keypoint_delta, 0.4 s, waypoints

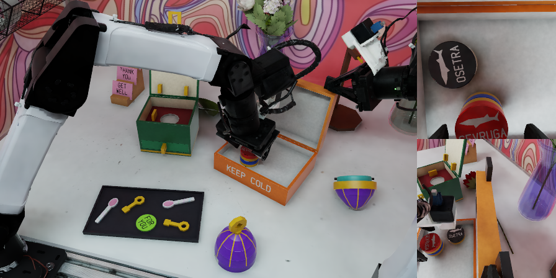R 248 360 601, -68 42 60, 66 0 75, 0. L 90 494 564, 21 94 26, 79 0 -61, 60. Camera 566, 0 64 77, 100 0 0

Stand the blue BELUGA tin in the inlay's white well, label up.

R500500500500499500500499500 L498504503502500498494500502
